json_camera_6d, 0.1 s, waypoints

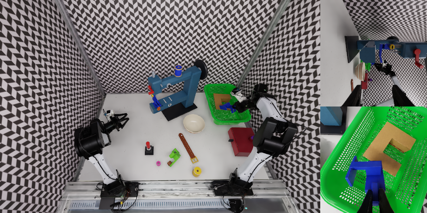R 494 -1 915, -19 11 98, 87 -44 22, 12. L -218 69 887, 79 -49 37, -1 -62 -78, 45. Camera 884, -2 -63 -78
{"right": {"position": [0.494, -0.001, 0.915], "rotation": [-0.452, -0.892, 0.018, 0.873, -0.437, 0.217], "gripper": 0.012}, "left": {"position": [-0.218, 0.069, 0.887], "rotation": [-0.612, -0.614, 0.498, -0.012, -0.622, -0.783], "gripper": 0.045}}

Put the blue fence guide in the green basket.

{"right": {"position": [0.488, 0.028, 0.925], "rotation": [-0.428, -0.899, 0.095, 0.875, -0.385, 0.292], "gripper": 0.000}, "left": {"position": [-0.218, 0.069, 0.888], "rotation": [-0.601, -0.619, 0.506, -0.016, -0.623, -0.782], "gripper": 0.045}}
